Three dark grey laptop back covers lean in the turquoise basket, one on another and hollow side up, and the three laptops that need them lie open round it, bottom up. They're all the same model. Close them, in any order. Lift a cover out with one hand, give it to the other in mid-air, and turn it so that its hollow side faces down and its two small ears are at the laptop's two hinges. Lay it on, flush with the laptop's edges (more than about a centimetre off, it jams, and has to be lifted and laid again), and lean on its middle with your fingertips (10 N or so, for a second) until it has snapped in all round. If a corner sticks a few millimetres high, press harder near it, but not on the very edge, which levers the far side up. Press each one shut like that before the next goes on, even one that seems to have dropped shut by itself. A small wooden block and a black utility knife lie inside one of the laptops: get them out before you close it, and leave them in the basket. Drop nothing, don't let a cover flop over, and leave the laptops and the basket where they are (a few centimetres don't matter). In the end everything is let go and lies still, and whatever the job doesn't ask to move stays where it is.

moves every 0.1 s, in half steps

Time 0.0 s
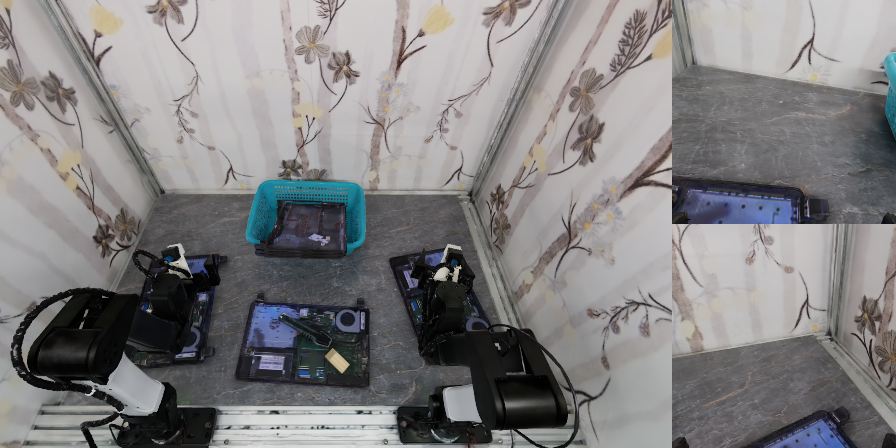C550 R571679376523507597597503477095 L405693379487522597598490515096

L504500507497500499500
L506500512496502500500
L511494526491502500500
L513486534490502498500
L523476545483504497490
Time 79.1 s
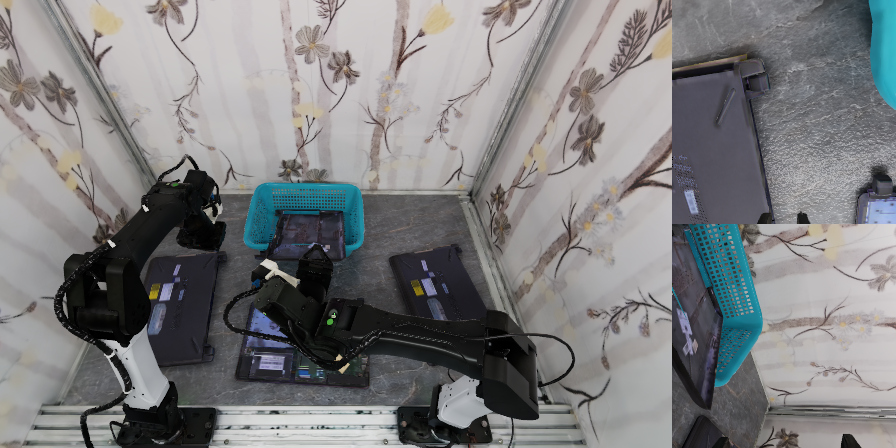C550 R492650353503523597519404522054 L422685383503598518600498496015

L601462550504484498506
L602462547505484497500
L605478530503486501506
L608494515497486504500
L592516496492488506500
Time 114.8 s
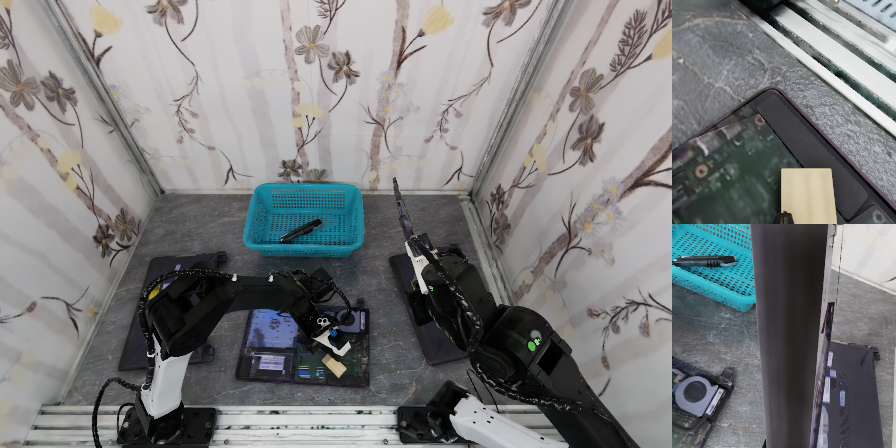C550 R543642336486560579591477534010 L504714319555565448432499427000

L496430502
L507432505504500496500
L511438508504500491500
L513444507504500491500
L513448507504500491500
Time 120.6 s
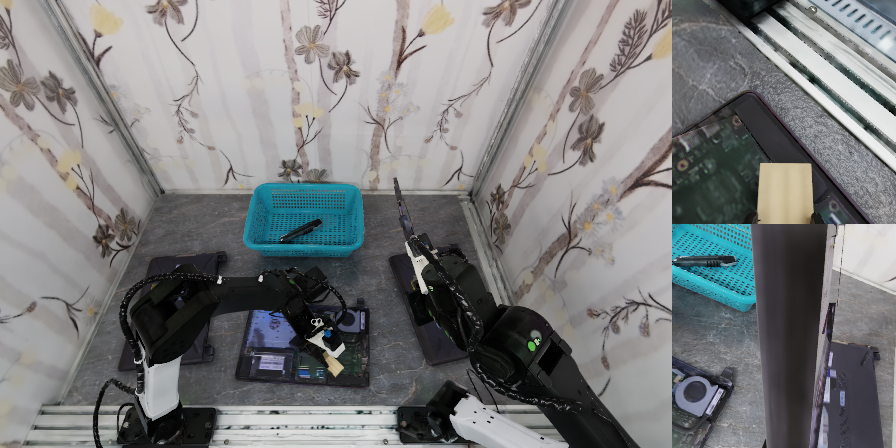C550 R543642336486560579591477534010 L500708316554566448432498426027

L509472504504500494490
L505488502
hold
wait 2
L503496510498498501490
L505492522498494501490
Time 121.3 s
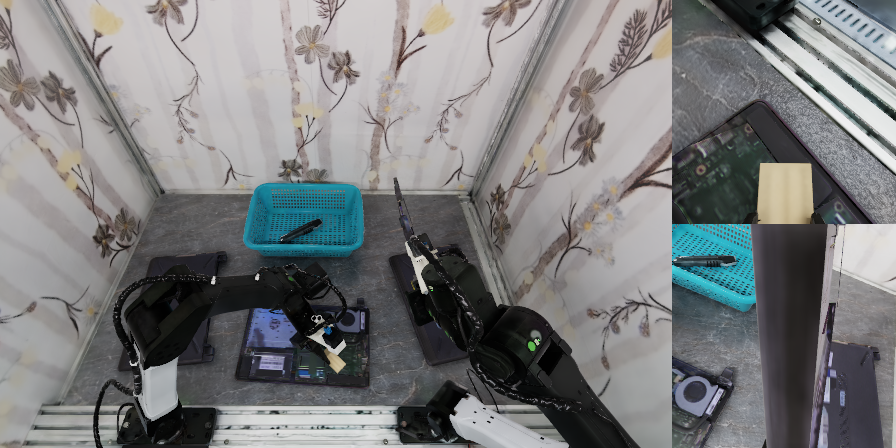C550 R543642336486560579591477534010 L502705317556566449432501426027

L505486545500488500490
L502486557498482501490
L498480589496474502490
L498474611496468502490
L497470627496464502490
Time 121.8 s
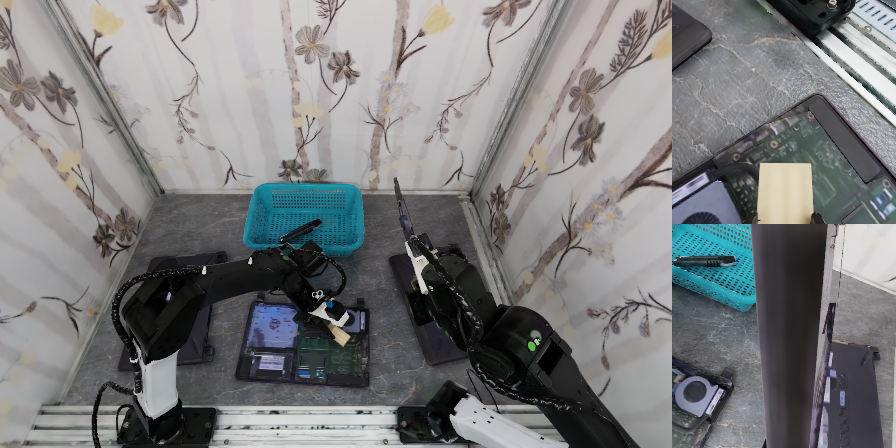C550 R543642336486560579591477534010 L504697333564565459442506418027

L492474630495462503490
L486476628492462502490
L485474629492460502490
L483474630492460502490
L483472630492460502490
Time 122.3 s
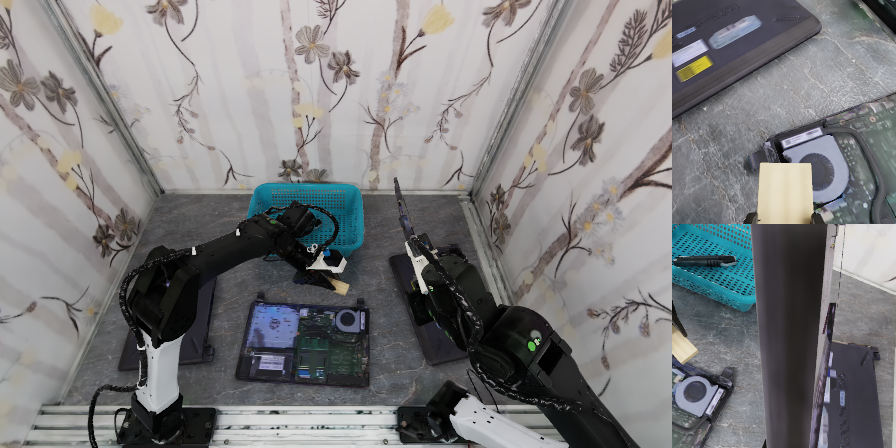C550 R543642336486560579591477534010 L502685359574563477464509407027

L485476633492458502490
L482482637490456503490
L479496641491456500490
L475504645491454500490
L470516648495454498490
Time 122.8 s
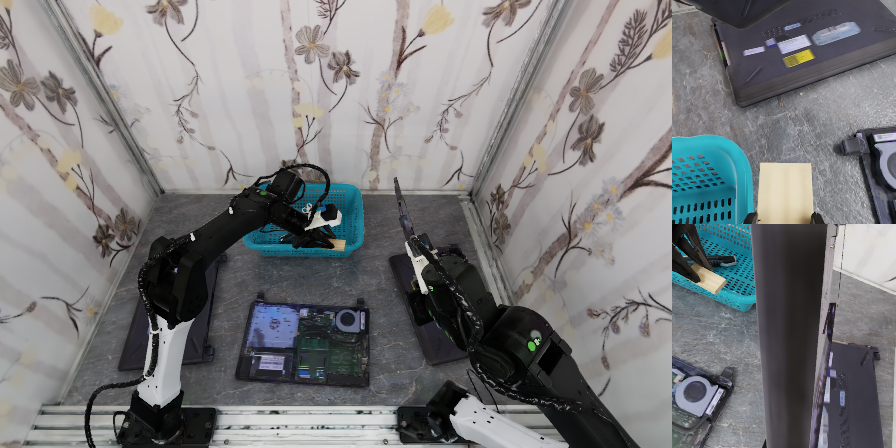C550 R543642336486560579591477534010 L500678385580560496489508401027

L466518654498454496490
L462528656503456496490
L461536661504456496490
L464564650504456498490
L470588641502456499490
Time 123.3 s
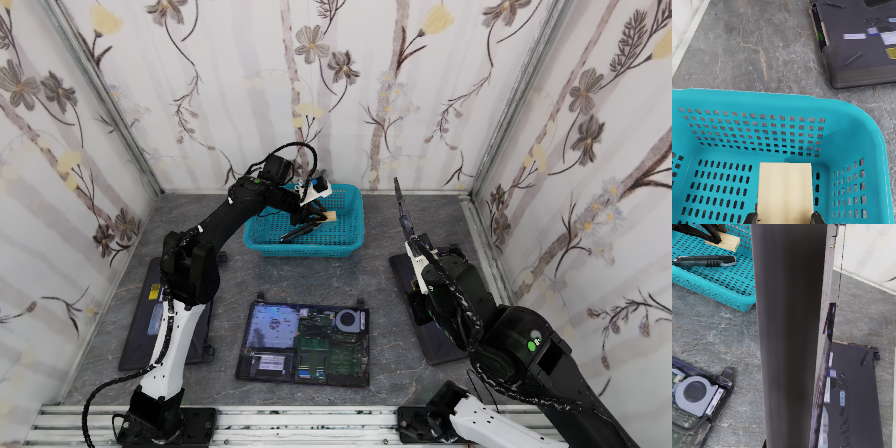C550 R543642336486560579591477534010 L493682411579559516515507401027

L491618606495462503490
L508632579493468504490
L519624551494474505490
L521608537496480506490
L525588523500486504490
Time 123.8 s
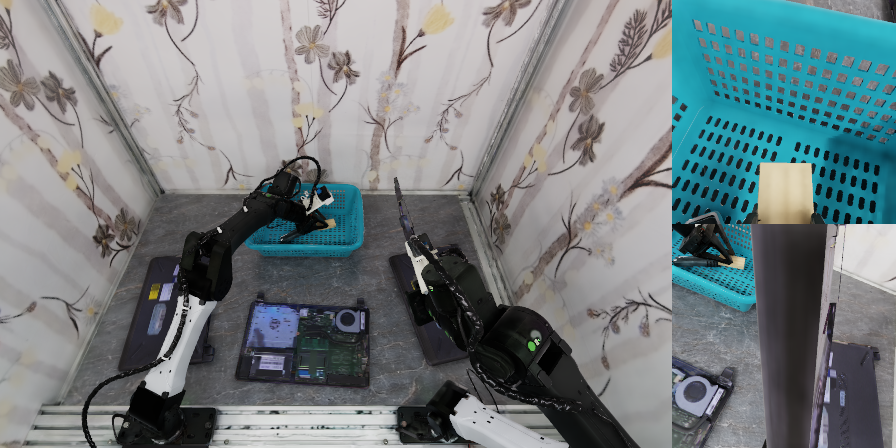C550 R543642336486560579591477534010 L494703420573564523530500405027

L522582516500488504490
L509574518502490504490
L499570521503492501490
L496566522504492500490
L495566521504494500490
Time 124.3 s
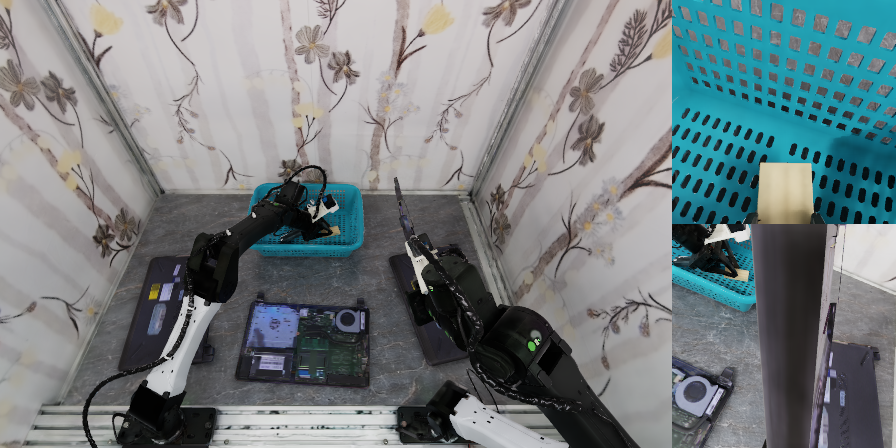C550 R543642336486560579591477534010 L497711420572565523532498405027

L495562521505494502490
L495558521505496502490
L494550519505496502490
L495542516504496500490
L495536516505496502490
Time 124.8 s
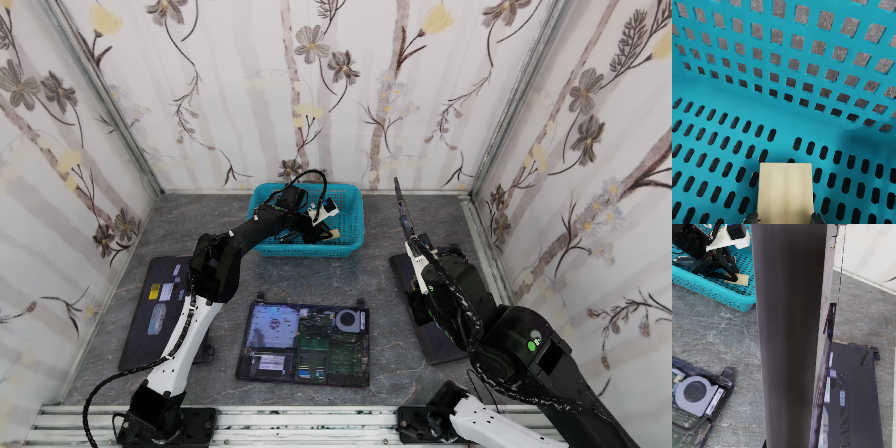C550 R543642336486560579591477534010 L497715420572565524532498405027

L495534516505496502490
L495534516504496500490
L495534516504496500490
L495532512
L496522509
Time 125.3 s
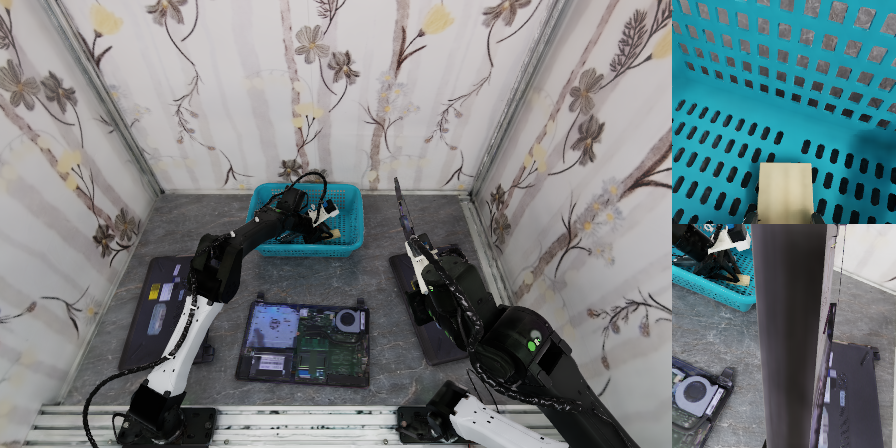C550 R543642336486560579591477534010 L497716422572564526533501405027

L495518503
L495518498
L496518496496498504509
L494518496496498504500
L494518496496498504500
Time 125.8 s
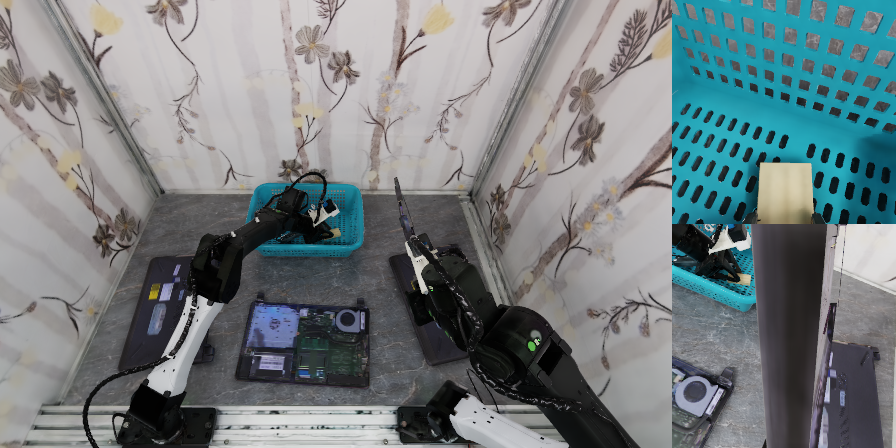C550 R543642336486560579591477534010 L497716422573563527533502406028

L494518496496498504500
L496518496496498504500
L496516496496498504519
L496516496496498504519
L497506495496500502511
L498502492
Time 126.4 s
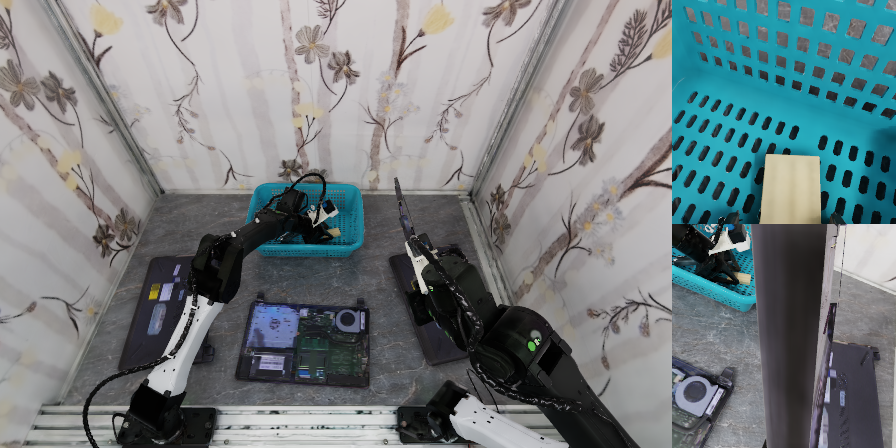C550 R543642336486560579591477534009 L496718423571564528535502406045

L498504492
L498504492
L498504492
L498502492
L498502492
L498502492
L499502494
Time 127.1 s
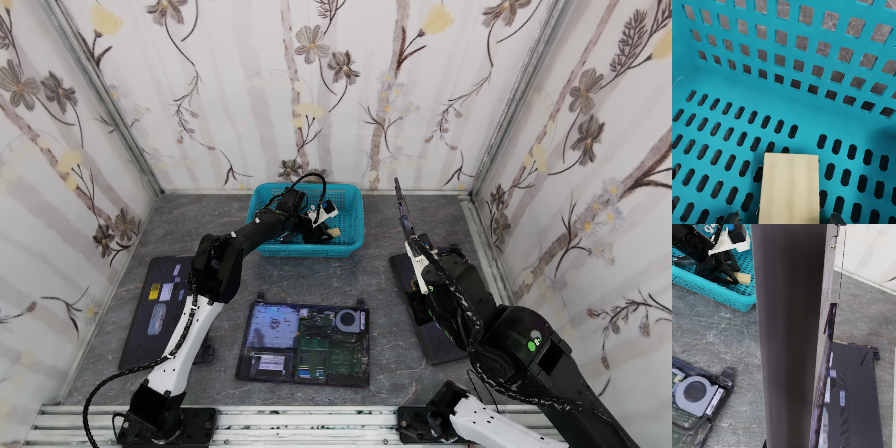C550 R543642336486560579591477534009 L496718423571565528535502406045

L499502494
L499502494
L500502496
L500502496
L498502496
hold
L499490498
R499500498 L499480498
R500492491499498507491 L499456498
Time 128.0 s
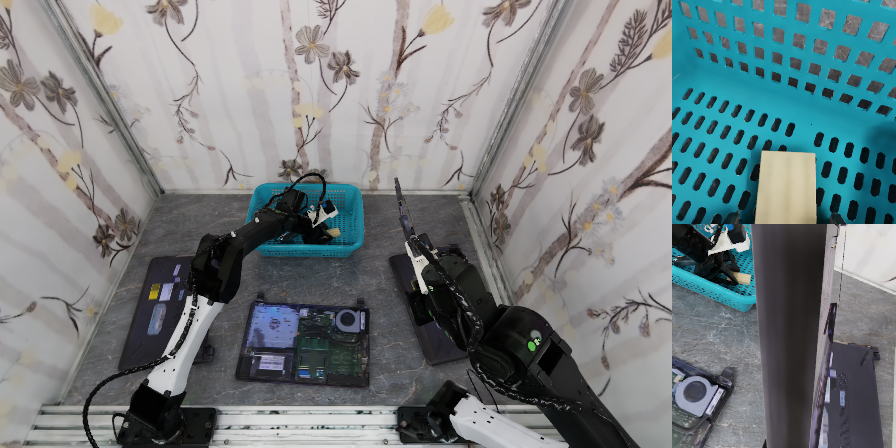C550 R543642336486560579591477534009 L496718422571565527535501406045

R501484484499496512491 L500434500
R503472471498494519491 L484416513504494498500
R502462463498492523491 L469402527508488494500
R501448444498488535491 L446374543514480493500
R498440429498486544491 L423346559521472489500
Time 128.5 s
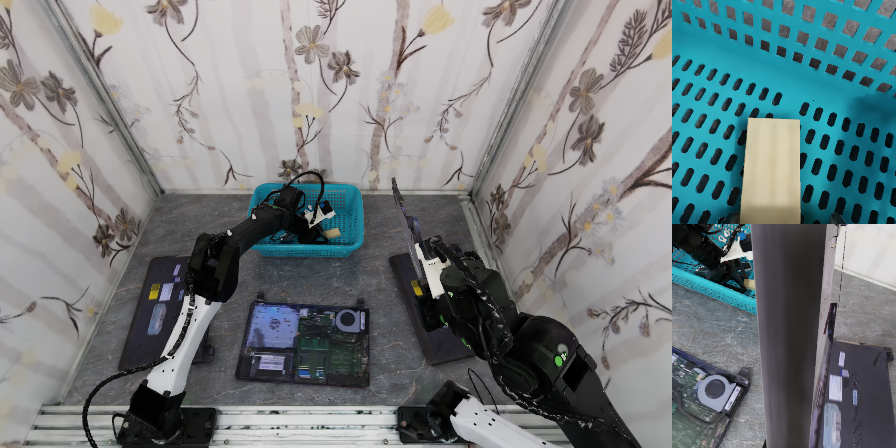C550 R544636330476558578592488537009 L490718419567572521537493407045

R488448423492482551491 L401316566528464488500
R477460424487482554491 L397290566534462487500
R457484441477480552491 L402274545539460489500
R446498456472482550491 L408274526540462491500
R439510482469486549491 L409286506538462492508
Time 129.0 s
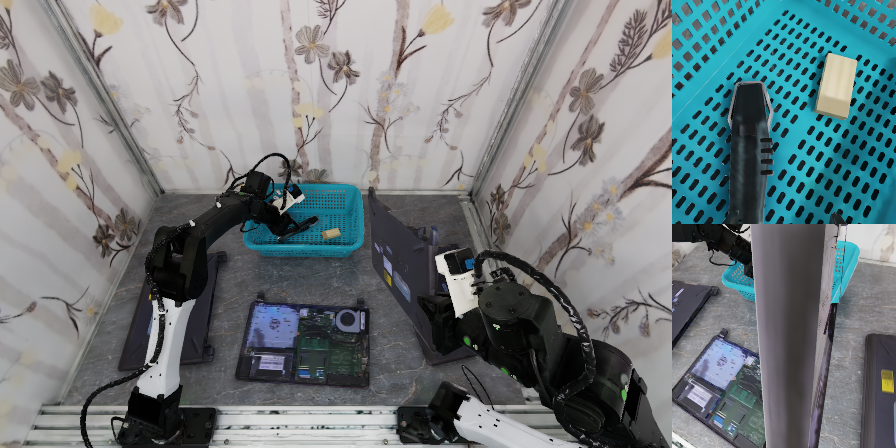C550 R539631319452553570587518546009 L467701418556575534558493418047

R431520497467486550491 L409294501539462494508
R416524507468478552491 L402306496541460493510
R393516501473460557491 L397312496542458494506
R386506497476452559492 L394316491544456493509
R394500500478456558492 L394316491546456494507
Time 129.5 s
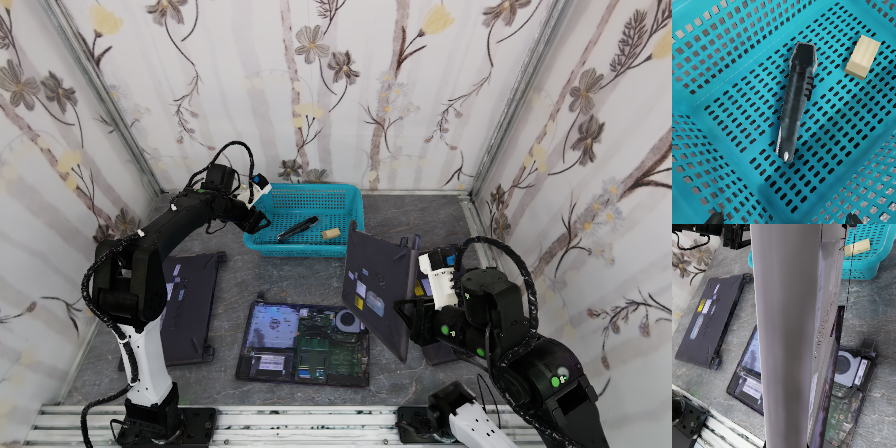C550 R529643321438556555578550538009 L446683408543577548575499434062

R405498499477458556492 L395322479546456494510
R411496493477460556492 L395326475547456496506
R419496490476460555492 L396334467547456496508
R426496486475460553492 L397340465547458496506
R434498489473460552492 L412352473547462496507
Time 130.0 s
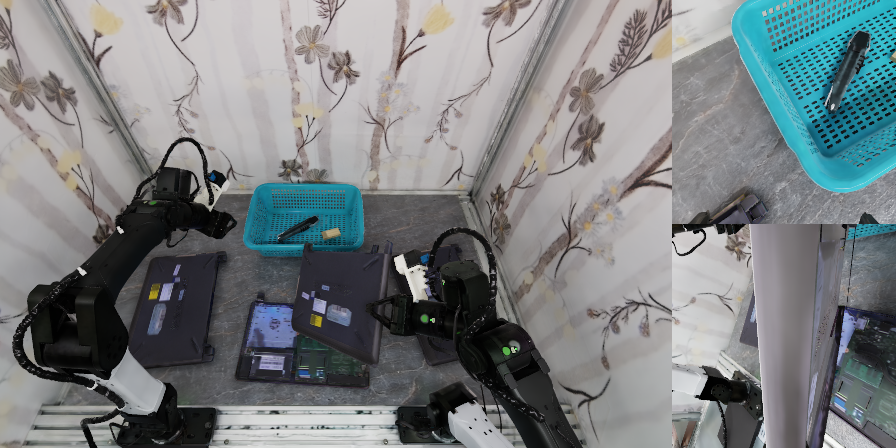C550 R517650323418546534557575534009 L425668394526574562589505456075

R439504490470462551492 L427362483547466496500
R444514495469462549492 L449376497546474497500
R450520498466462548492 L460386505544480498500
R461530506465466547492 L475394517541486497500
R468538512464468545492 L485398523539490498500
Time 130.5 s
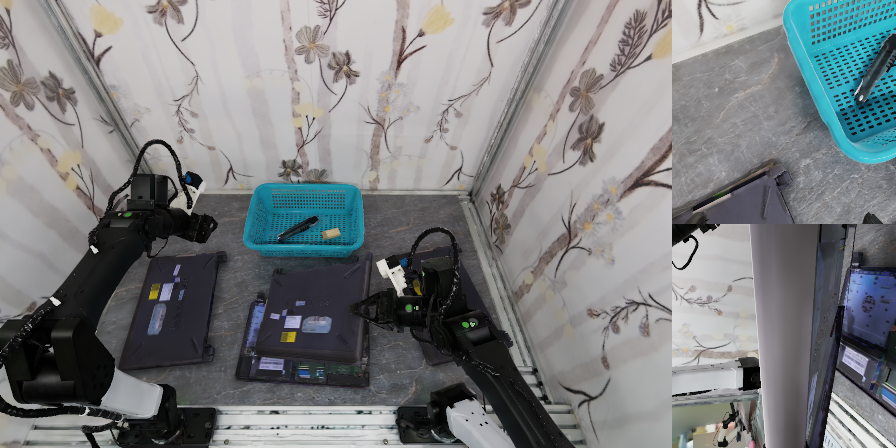C550 R510662328407534515536592515009 L416664388517572567594508467078

R476534505471472540492 L492400529539494498500
R484532499476474532492 L495398530541496497500
R490520489482478527492 L495398530541496497500
R495516485485480523492 L496398531541496497500
R495502478491482518492 L496402531539496498500
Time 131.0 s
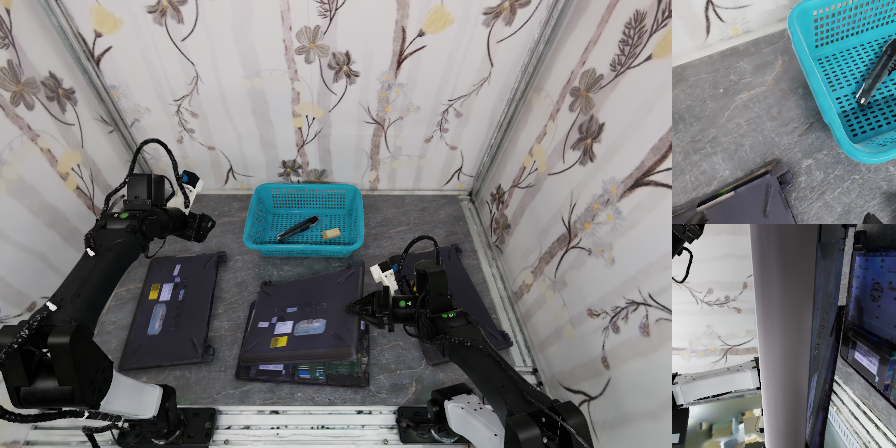C550 R508672332403523507523597502009 L416661388516570569595509469078

R496492475494482514492 L498414535537498497500
R495486473495482512492 L499432534530498498500
R497488472495482512492 L500450531524500499500
R497488472495482512492 L501466524518502500500
R497486472495482512492 L502476517513502500500
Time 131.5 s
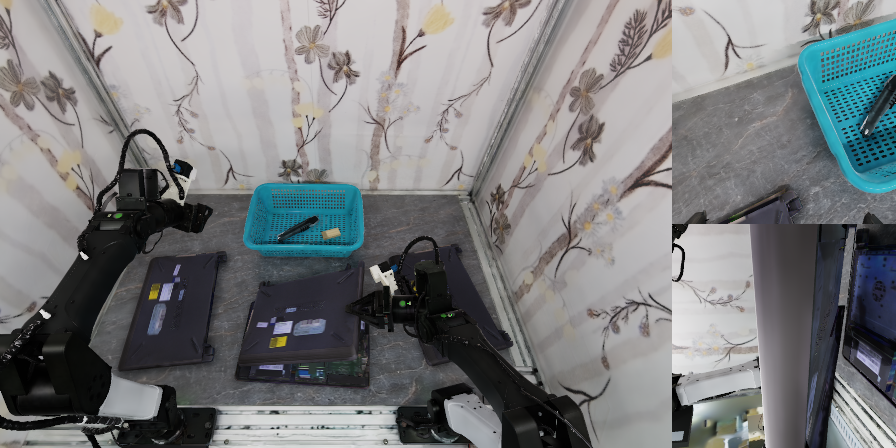C550 R508672332403522506522598502009 L415653391516561577595511472078

R495488473495484512492 L501484511509502500500
R497490477496486509492 L503492505
R497492481496490506492
R498496487497492504492
R500500491
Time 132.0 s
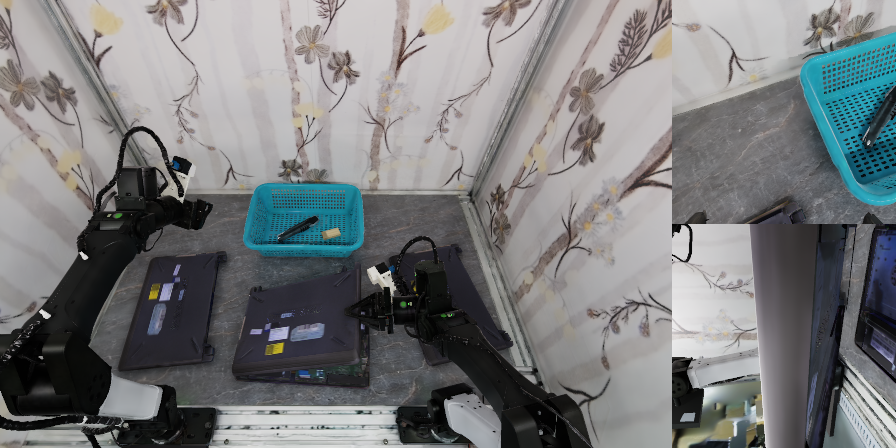C550 R508670330402517500517598502009 L415651392516559579595512471078

R500502496
hold
hold
hold
hold
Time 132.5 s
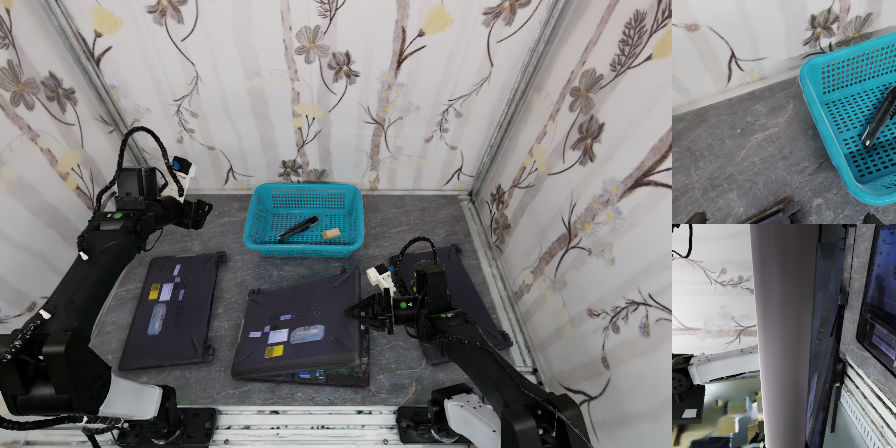C550 R508670329401517499517599501009 L416651392517559579595512471078

hold
hold
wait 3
R502506504501502502492
R502512504
R503526505500502504492
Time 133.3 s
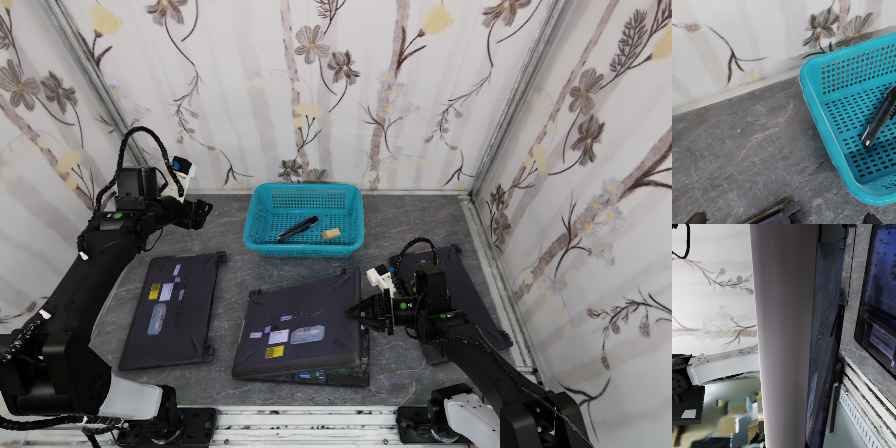C550 R508672329401517499517599501009 L416651392517559579595512471078

R505534506501500506492
R505532506502500508492
R504522504505498511492
R501516502507498510492
R501514502506498508492
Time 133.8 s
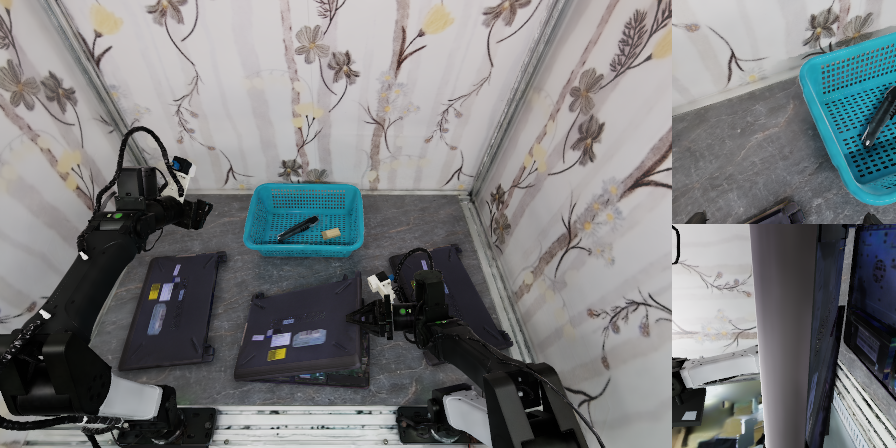C550 R509679330401514499514599499009 L416651392517559579595512471078

R500508500507498505508
R500508500504498504500
R501504497504500503514
R503502496503500501512
R503500496502500499510
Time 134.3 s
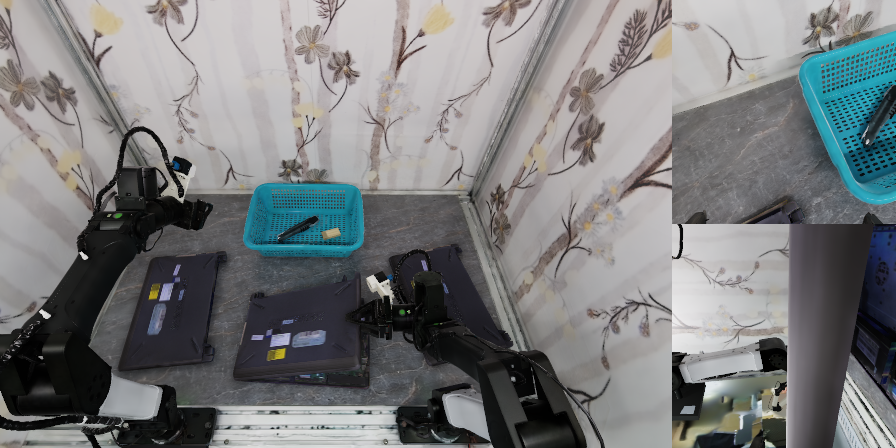C550 R509680330401512498512599502021 L415651392517559579595512471078

R504500498500502496500
R506508499498502492505
R508514503497502490500
R513530504497504486505
R517546503496504484500
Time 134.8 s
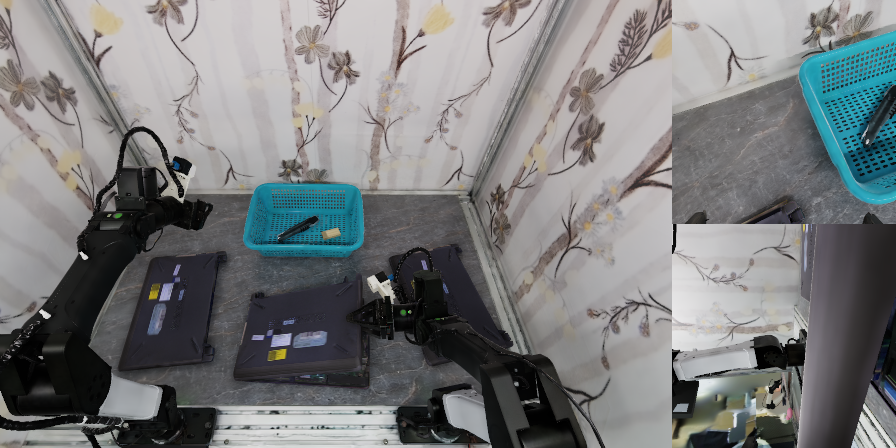C550 R510681330401515497515599504029 L415651392517559579595512471078

R519556502495504482505
R518562500495504480500
R518562500495504480505
R518564500496504479500
R518564500497504481505
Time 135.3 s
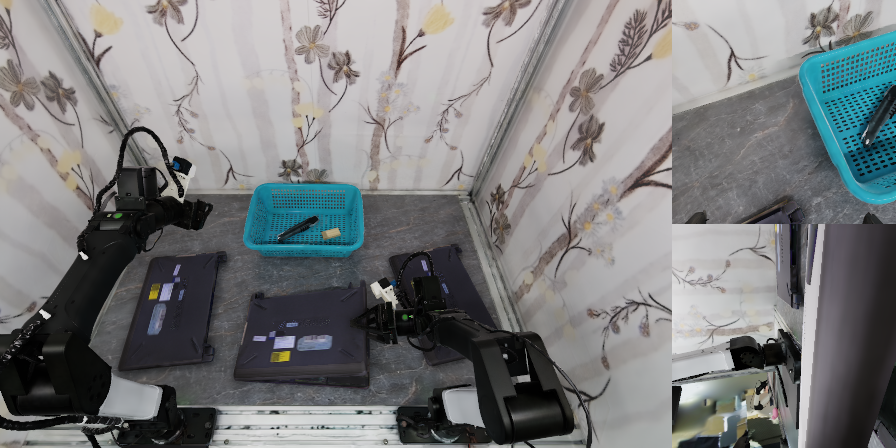C550 R513691330403522498522597502036 L415651392517559579595512471078

R517564498498504483500
R514564497499502485505
R514564497497502486500
R515562495495502487500
R517558494498502487500
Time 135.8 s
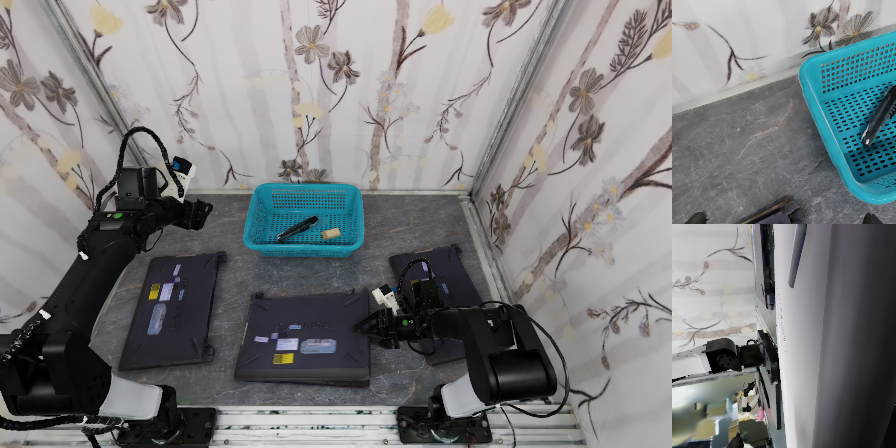C550 R515700330404527498527596501041 L415651392517559579595512471078

R523546493499502489500
R529536492499502489500
R536528491495502487510
R538522487495500485510
R539524480491498478512
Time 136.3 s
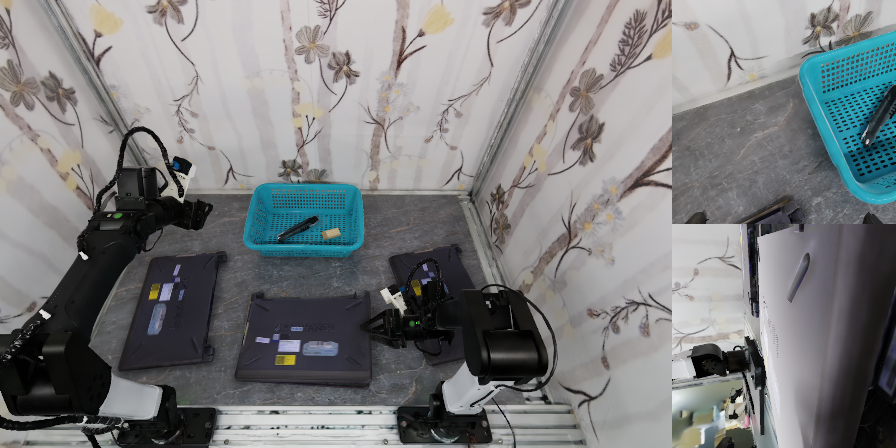C550 R520703333405531502531595506053 L415651392517559579595512471078

R537528472487498475507
R537522468484496477500
R538516465482496482500
R531494464480496488500
R522480460479496490500
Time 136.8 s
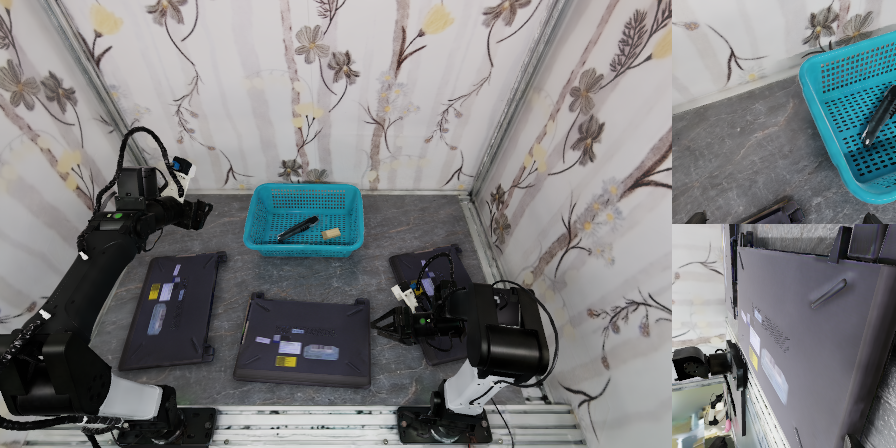C550 R527703335407538504538592508057 L415651392517559579595512471078

R511472456478494493500
R507470461478494493500
R503484462478496493500
R503496462477496494500
R502504465478498493500
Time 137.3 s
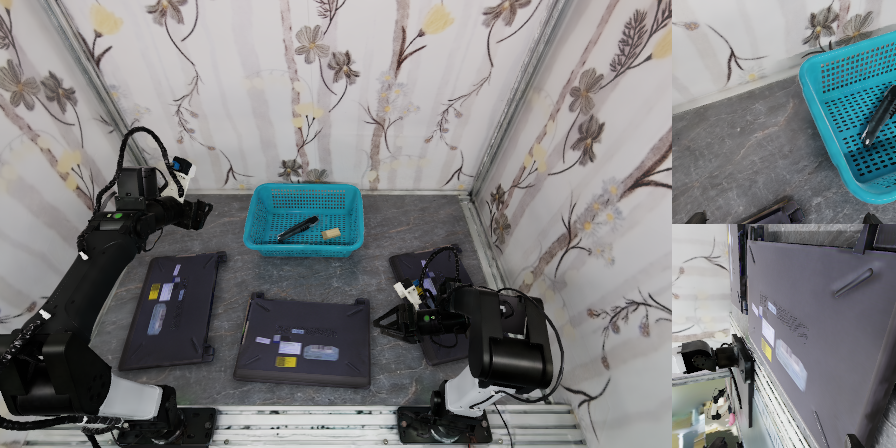C550 R528698333408538503538592508057 L415651392517559579595512471078

R503508467479498495500
R503508471481498494500
R503508471481498494500
R503506474482498496500
R501504479487500497500
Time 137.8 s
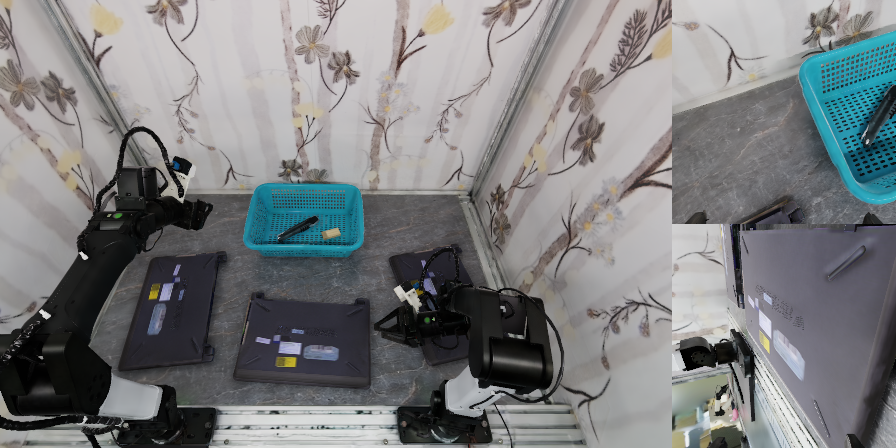C550 R529699331408540500540591504057 L415651392517559579595512471078

R499502485490500498500
R500502491
R499502494
R498502496
hold
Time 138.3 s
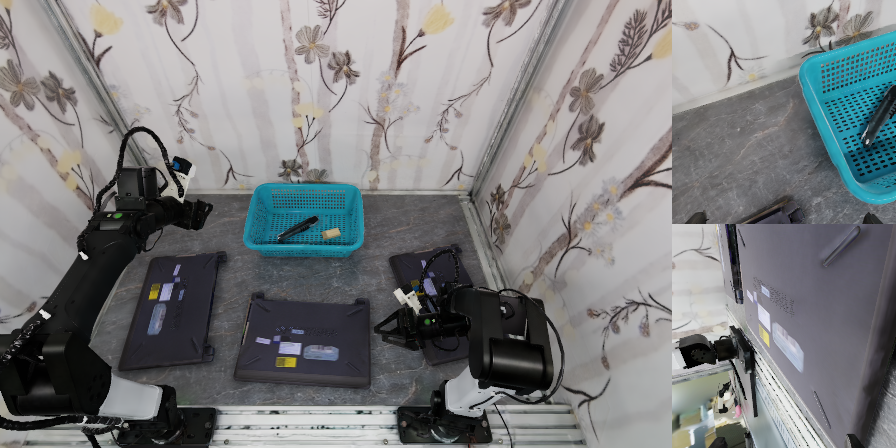C550 R529699329409541498541591501057 L415651392517559579595512471078

hold
hold
hold
R497500504503498496500
R495502507504494494500
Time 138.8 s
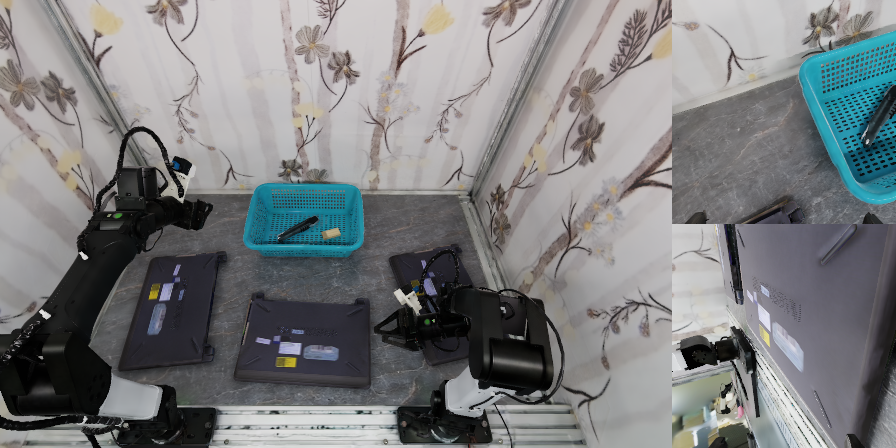C550 R529699329409541498541591500057 L415651392517559579595512471078

R490506512503492487495
R484508517503488480495
R477506530505484470490
R471506540507482461493
R459508543508484453489
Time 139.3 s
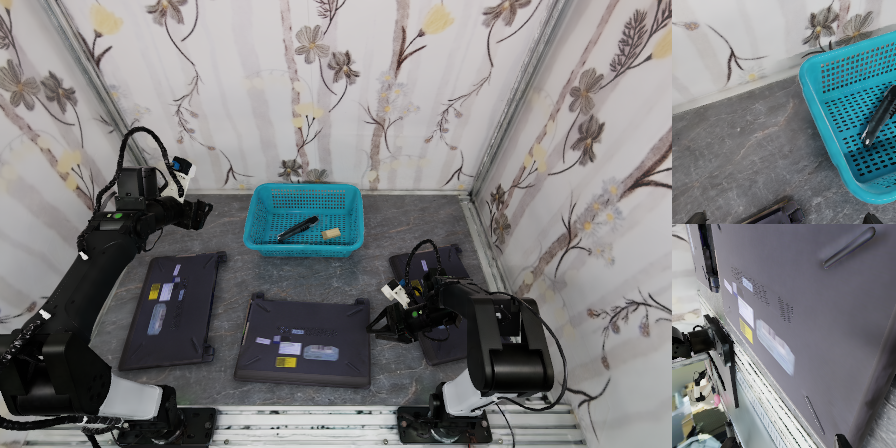C550 R524700331417554488554584506045 L415651392517559579595512471078

R455512543509488451492
R448516540510492448489
R445518541511494447493
R439522540513496446489
R435528540515500445492
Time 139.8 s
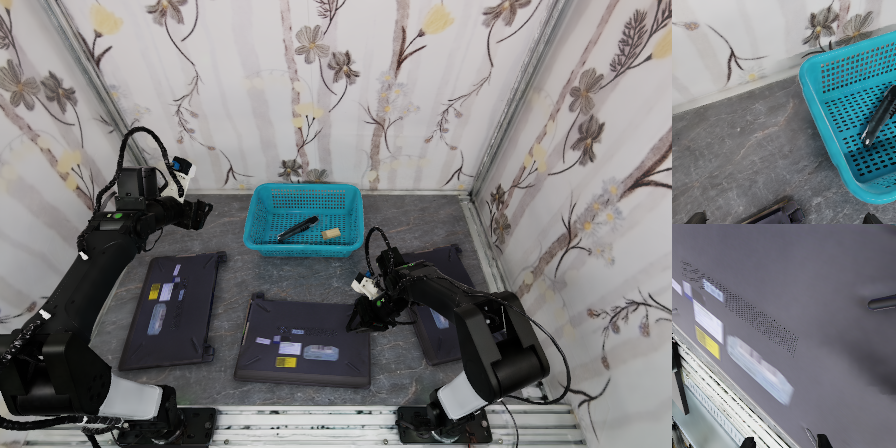C550 R511703333440578480576563518028 L415651392517559579595512471078

R432530534517502444489
R429526532519504445492
R427516528525506447489
R428512521525508447492
R432512512527508446492
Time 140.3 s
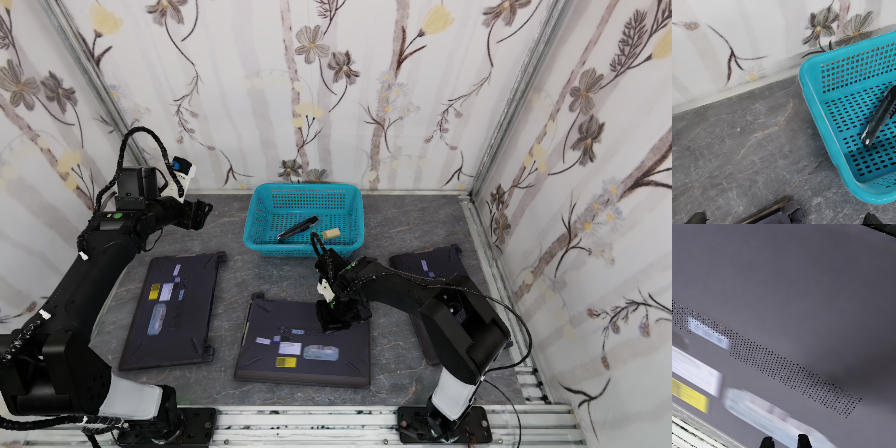C550 R495707333470594486590533529010 L415651392517559579595512471078

R434512507527508448500
R462510510521510462500
R475508508519510468495
R479508506520510469495
R479506511518508478500
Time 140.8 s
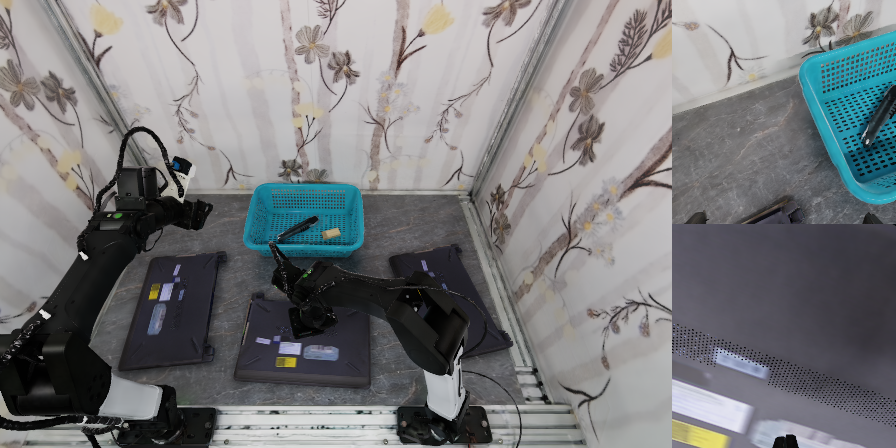C550 R485708331491600496595510530000 L415651392517559579595512471078

R481518507514504484500
R495526512511504490500
R495522516510504493500
R494524519509504495500
R490526516508502498500
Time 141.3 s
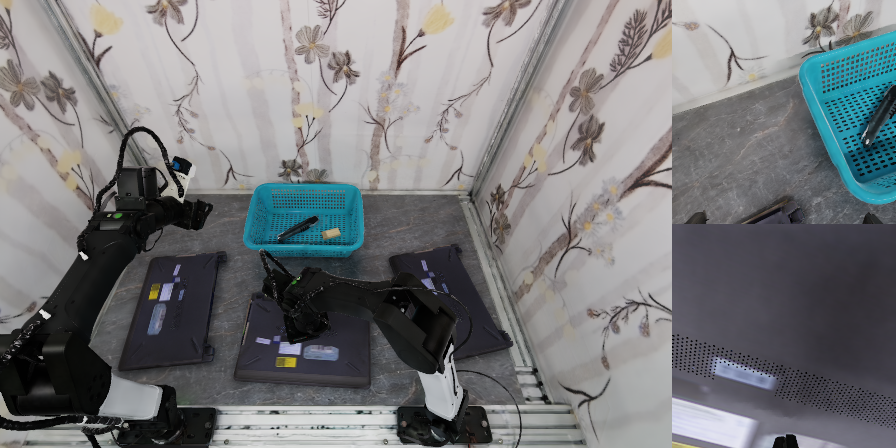C550 R485711330497600498595504530000 L415651392517559579595512471078

R490522516509502500500
R493526513506500499500
R493526513506500499500
R493524513506500499500
R495526512506500499500
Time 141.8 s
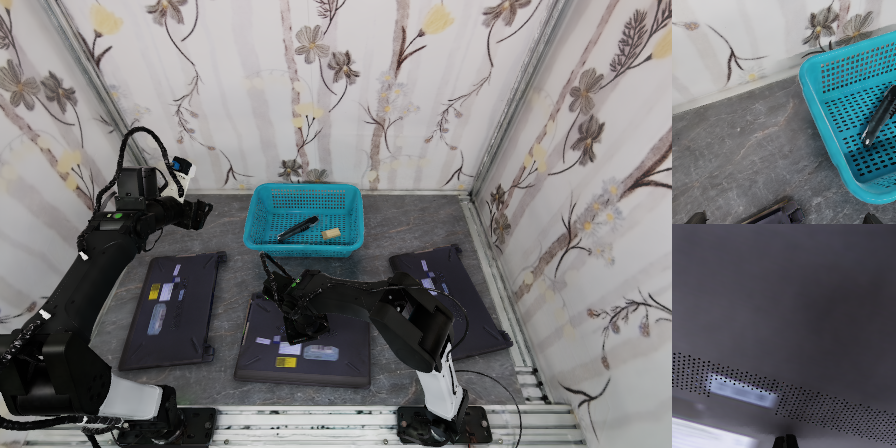C550 R484714331496600499596504529000 L415651392517559579595512471078

R495528512506500499500
R495524512506500499500
R493522513506500499500
R493520513506500499500
R493518513506500499500
R493518513506500499500
R493518513506500499500
R493518513506500499500
R493518513506500499500
R493518513506500499500
R493518513506500499500
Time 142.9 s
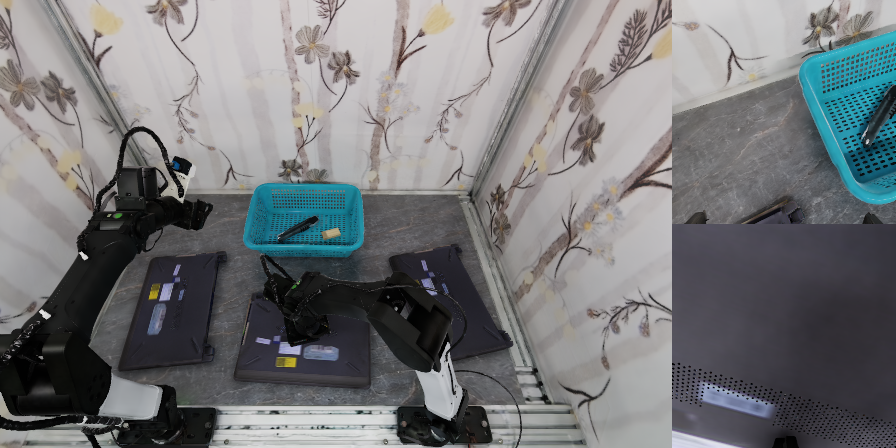C550 R485715331497600499595504530000 L415651392517559579595512471078

R493518513506500499500
R493518513506500499500
R493518513
R493518513
R493518513
R493518513
R493518513
R493518513
R493518513
R493518513
R493518513
R493518513
R493518513
R493518513
R493508513
R493498513
R495478512
R495456512
R505432511504504500514
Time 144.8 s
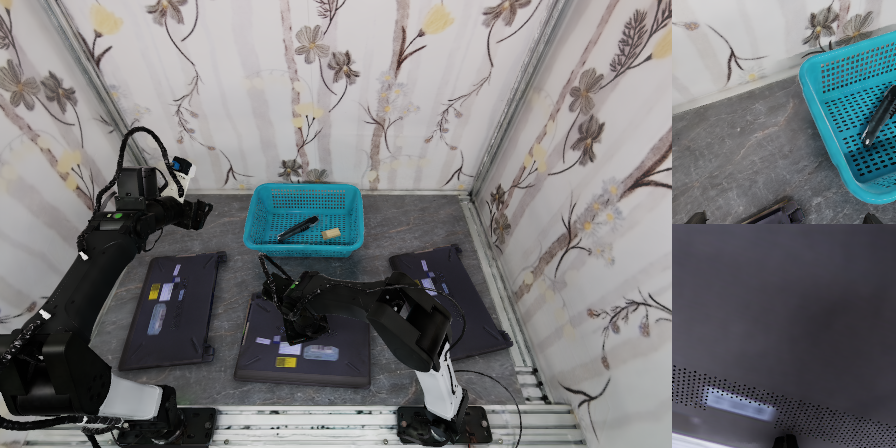C550 R484714332497600501595502530002 L415651392517559579595512471078

R517412507503506501510
R541406506500510500526
R559398506501514502518
R571394511501518502530
R574400509501518502521
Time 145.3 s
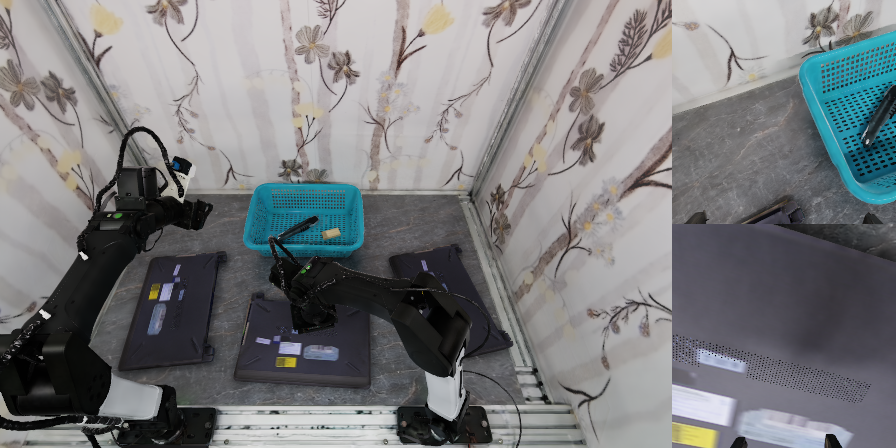C550 R490702334497600502597503524043 L415651392517559579595512471078

R580410502500518500530
R582416499499518498520
R580422495499516498527
R579428492498516496517
R565442487498512496514
